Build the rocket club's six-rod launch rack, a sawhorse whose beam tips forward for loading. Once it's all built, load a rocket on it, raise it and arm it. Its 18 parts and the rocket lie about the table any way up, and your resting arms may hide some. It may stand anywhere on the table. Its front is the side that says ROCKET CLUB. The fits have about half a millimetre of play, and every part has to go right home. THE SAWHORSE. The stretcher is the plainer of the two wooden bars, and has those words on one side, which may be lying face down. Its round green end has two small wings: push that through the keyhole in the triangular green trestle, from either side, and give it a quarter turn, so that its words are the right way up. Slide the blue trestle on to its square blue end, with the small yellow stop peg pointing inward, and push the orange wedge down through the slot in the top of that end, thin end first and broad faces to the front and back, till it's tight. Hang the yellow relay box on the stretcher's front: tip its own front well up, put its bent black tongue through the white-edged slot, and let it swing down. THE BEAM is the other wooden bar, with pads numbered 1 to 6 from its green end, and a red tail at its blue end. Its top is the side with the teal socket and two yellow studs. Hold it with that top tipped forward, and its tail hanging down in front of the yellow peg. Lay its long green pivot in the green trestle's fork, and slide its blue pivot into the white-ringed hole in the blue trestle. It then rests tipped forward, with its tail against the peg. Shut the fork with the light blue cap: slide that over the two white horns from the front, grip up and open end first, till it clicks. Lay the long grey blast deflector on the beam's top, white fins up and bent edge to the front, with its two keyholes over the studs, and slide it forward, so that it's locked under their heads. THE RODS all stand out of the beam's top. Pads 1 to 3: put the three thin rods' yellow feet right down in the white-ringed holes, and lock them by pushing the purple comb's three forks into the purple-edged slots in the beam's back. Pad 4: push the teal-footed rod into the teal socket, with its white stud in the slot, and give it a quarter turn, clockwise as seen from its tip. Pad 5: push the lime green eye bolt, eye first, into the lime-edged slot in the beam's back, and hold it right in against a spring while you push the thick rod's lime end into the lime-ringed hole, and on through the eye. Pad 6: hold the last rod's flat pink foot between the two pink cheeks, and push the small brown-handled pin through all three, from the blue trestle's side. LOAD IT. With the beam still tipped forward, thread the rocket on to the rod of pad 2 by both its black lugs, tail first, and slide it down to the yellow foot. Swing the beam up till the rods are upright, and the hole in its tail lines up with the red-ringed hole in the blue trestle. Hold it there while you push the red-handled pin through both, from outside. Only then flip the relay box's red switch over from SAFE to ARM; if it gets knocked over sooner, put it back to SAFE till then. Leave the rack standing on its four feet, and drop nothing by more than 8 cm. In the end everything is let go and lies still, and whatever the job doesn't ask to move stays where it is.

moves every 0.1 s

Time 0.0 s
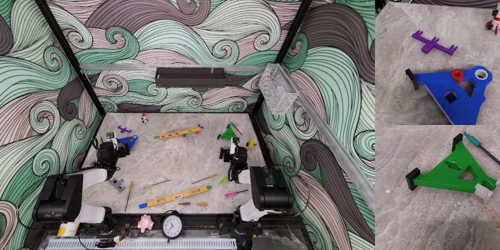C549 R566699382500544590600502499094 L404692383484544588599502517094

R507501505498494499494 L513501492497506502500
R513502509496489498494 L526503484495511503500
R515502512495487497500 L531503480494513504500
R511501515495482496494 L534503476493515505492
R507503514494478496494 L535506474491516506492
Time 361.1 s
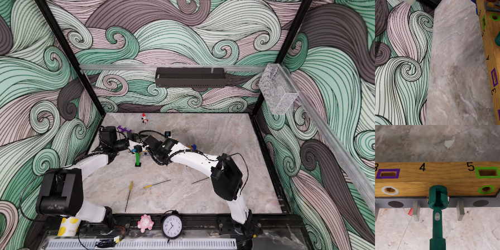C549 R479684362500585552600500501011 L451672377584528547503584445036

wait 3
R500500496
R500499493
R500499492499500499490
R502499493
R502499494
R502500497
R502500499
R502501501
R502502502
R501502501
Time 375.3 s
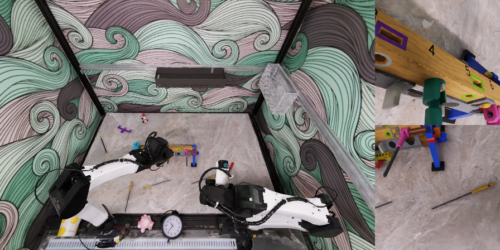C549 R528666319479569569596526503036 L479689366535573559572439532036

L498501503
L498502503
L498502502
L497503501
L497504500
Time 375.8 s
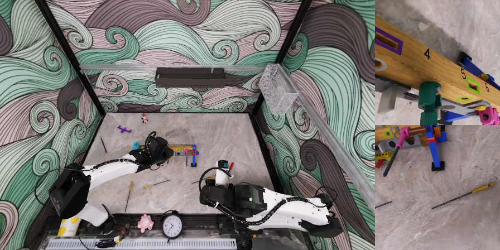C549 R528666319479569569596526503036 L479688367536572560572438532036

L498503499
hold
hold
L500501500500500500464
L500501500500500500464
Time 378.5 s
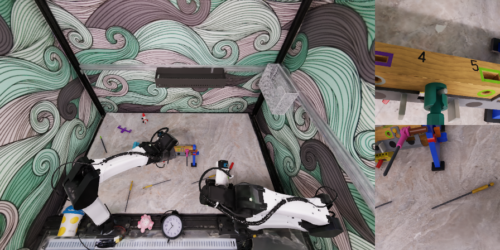C549 R528666319479569569596526503036 L479689367515583554596474512011

L498501500501509520490
L498501501501509520490
L498501501501509520490
L498501501501509519490
L498501501501509519490
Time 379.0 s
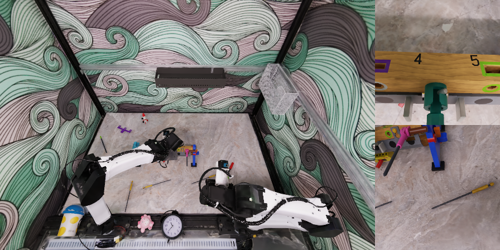C549 R528666319479569569596526503036 L479689367504584553600496500011

L498500501501509519490
L498501501501509520490
L498501501501508520490
L498501501501509520490
L498501500501509520490
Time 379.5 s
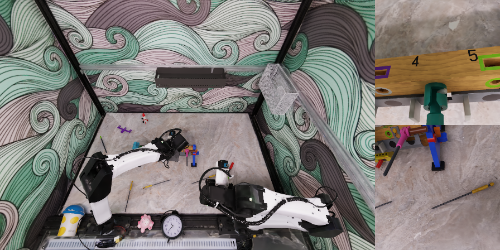C549 R528666319479569569596526503036 L479689367492584554598516490011

L498501500501509519490
L498501501501509520490
L498501501501509520490
L498501500501509520490
L498501500501509520490
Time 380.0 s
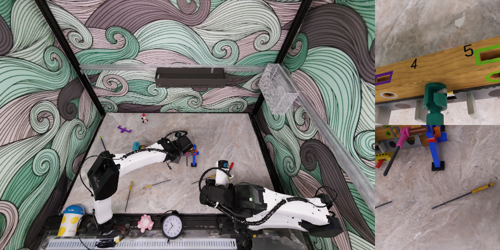C549 R528666319479569569596526503036 L479690367482581556592534480011

L498501501500509520490
L498501501500509521490
L498501501500509521490
L498501500501509520490
L498501500501509519490
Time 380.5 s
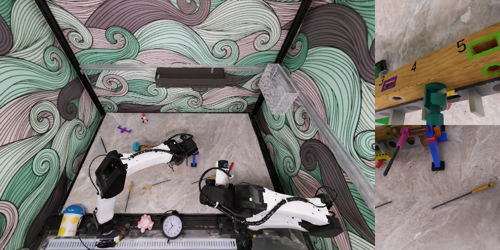C549 R528666319479569569596526503036 L479690367472576559580552471011

L498501500500509519490
L498501501500509520490
L498501501500509521490
L498501501500509521490
L498501501500507516490
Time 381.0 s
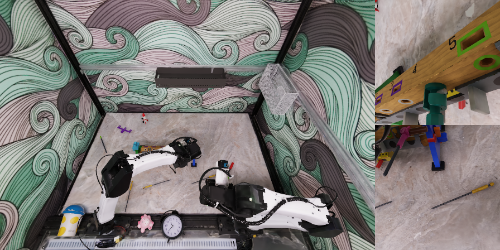C549 R528666319479569569596526503036 L479690367464570562566566464011

L499501500500504511490
L499501500500503509490
L499502500500503508490
L498501501500503508490
L498501501500503508490
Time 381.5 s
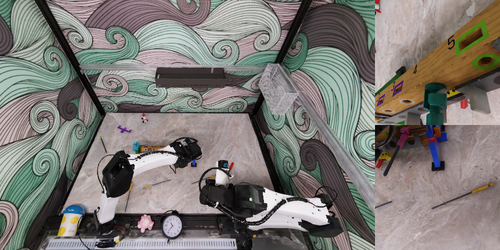C549 R528666319479569569596526503036 L479690367463569562564567463011

L498501500500502507490
L498502501500502506490
L498502500500502505490
L498502500500501503490
L498502500
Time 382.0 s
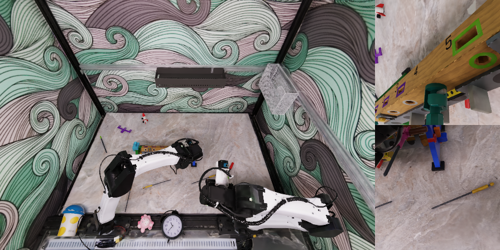C549 R528666319479569569596526503036 L479690367462567564559571461011

L498502500
L499502500
L499502499500499500528
L499502499500499500528
L500501499500499499521
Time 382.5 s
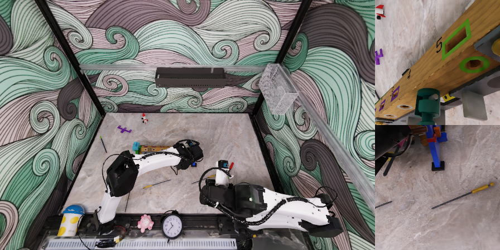C549 R528666319479569569596526503036 L479692367460566564556573461037

L500494498501499496500
L501491499501499495500
L501491498501499495500
R507504505494504502500 L505482490501499496500
R515508511487509503500 L510475482501499496500
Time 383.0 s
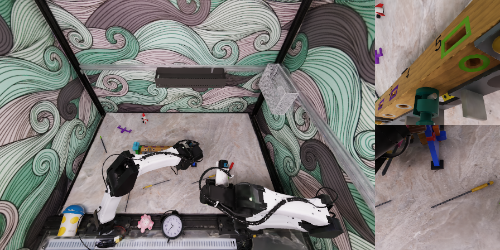C549 R530667320481571568596526499036 L479692367460566564557573461038

R520512514482512505500 L512467477501499496500
R517513512480509507500 L513461474501499496500
R509512507481505508500 L502456477502499496500
R505510506482502508500 L492452481503498496500
R499508505485500507500 L486454486503498496500
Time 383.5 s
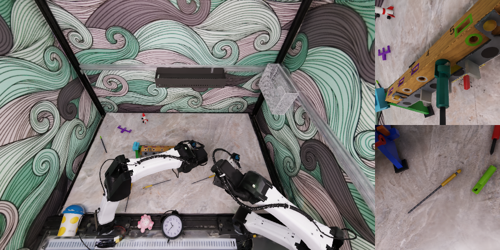C549 R541672326490585552592528471036 L483679359463565566560571463038

R500507507484501508500 L484454485506498494500
R502505510484503509500 L482456482509499492500
R500501509488501508500 L485466484508499494500
R502504510488502509500 L481476480509499493500
R505507510486503509500 L478484479511499491500
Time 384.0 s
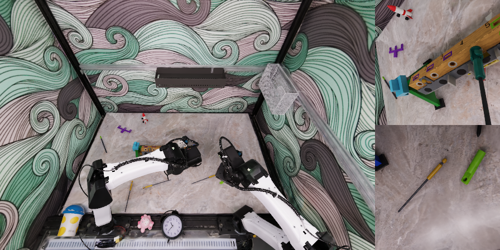C549 R545677330490593534586526456036 L476665352469563572567568470038

R511511513484507509500 L477505478512499490500
R509511513484506509500 L484516481513499487500
R504509510488503508500 L493519489511499487500
R506512511488504509500 L502512497508499490500
R509514513487506509500 L508501503506499491500
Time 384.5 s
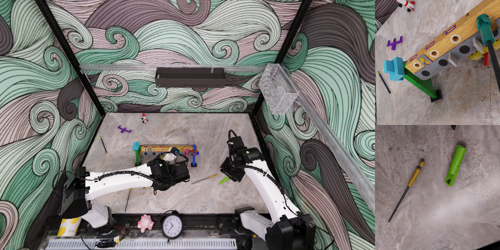C549 R551684334487598515577520439036 L468671345474558577572565476038

R514520517484509509500 L508495504505499493500
R514523518483510509500 L505495502504500496500
R513521518485509509500 L503495501503500497500
R511517518488508509500 L502496501502500498500
R508513516491507508500 L501497500
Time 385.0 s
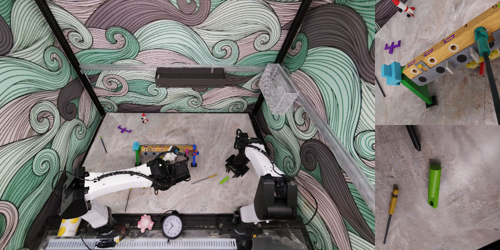C549 R559695340480598493565507424036 L470670346476557579575562478038

R504506512495504506500
R502504510496503505500
R503503509496503505500
R504505508495504505500
R504505506494504505500
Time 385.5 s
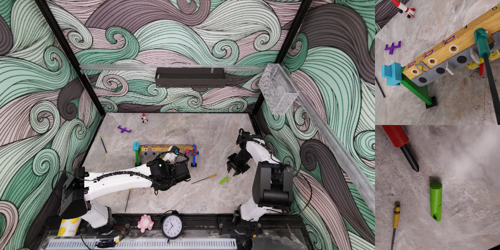C549 R561699343477597488560505421036 L470670346476556579576562479038

R503504505495503504500
R502503505495503504500
R502503504495503504500
R502502503495503504500
R500500502496502504500
